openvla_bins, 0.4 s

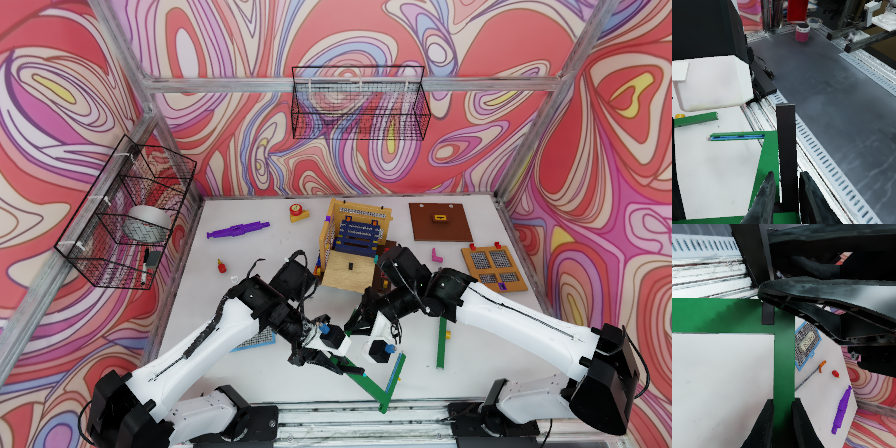R 34 227 705, -76 53 38, -64 -70 -31, 14. L 8 279 640, 75 65 9, -49 65 -58, 16. Camera 905, -1 -63 -77

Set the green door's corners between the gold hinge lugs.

128 133 125 127 126 125 0 129 127 128 129 130 128 102
